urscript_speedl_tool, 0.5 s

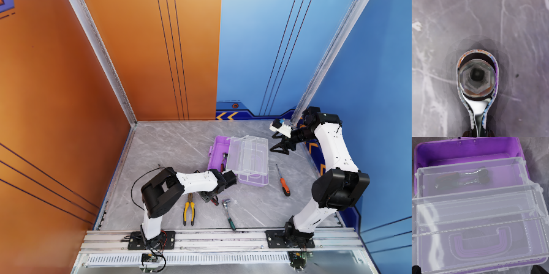R 316 620 494, -63 74 25, 37 0 93, 82. L -1 856 354, -22 94 27, 74 -2 67, 12. Camera 873, 0 76 65, 100 1 0

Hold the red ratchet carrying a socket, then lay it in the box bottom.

speedl(in_tool([0.000, 0.000, 0.000, 0.00, 0.00, 0.00]), a=5) # right
rq_move(68) # right
speedl(in_tool([0.000, 0.000, 0.000, 0.00, 0.00, 0.00]), a=5) # left
rq_move(255) # left
